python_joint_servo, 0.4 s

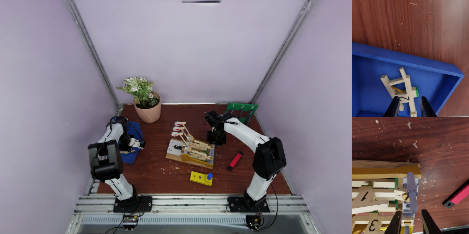R joints 28 103 86 -71 2 37, 303 -155 112, 3 -3 -100, -17 -98 2, 24. L joints 12 99 70 -61 0 109, 298 373 69, -1 0 -100, -99 10 1, 24. Camera -123 67 884, 64 1 -77, 0 -100 -1
right.servo_j([0.484, 1.805, 1.498, -1.243, 0.038, 0.638])
right.gripper.move(0.024)
left.servo_j([0.215, 1.734, 1.226, -1.064, -0.008, 1.894])
left.gripper.move(0.024)

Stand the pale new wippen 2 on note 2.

right.servo_j([0.484, 1.805, 1.499, -1.243, 0.038, 0.638])
right.gripper.move(0.023)
left.servo_j([0.221, 1.787, 1.290, -0.975, 0.054, 1.626])
